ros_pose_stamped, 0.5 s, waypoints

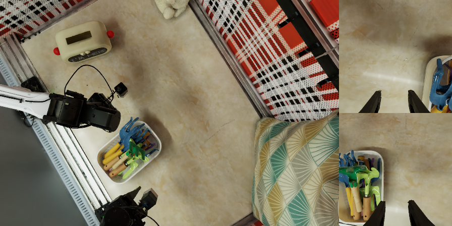R 217 -207 213, 54 12 -83, 15 -99 -5, 30. L 260 93 125, 26 3 -97, 18 -98 1, 35. Camera 401 -72 892, 3 5 -100, 85 -52 0
right_pose: {position: {x: 0.2165, y: -0.2067, z: 0.2134}, orientation: {x: -0.955, y: -0.064, z: -0.286, w: 0.044}}
right_gripper: {position: 0.0302}
left_pose: {position: {x: 0.2596, y: 0.0928, z: 0.1249}, orientation: {x: -0.987, y: -0.093, z: -0.130, w: 0.005}}
left_gripper: {position: 0.0352}

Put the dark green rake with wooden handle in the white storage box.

finished: true
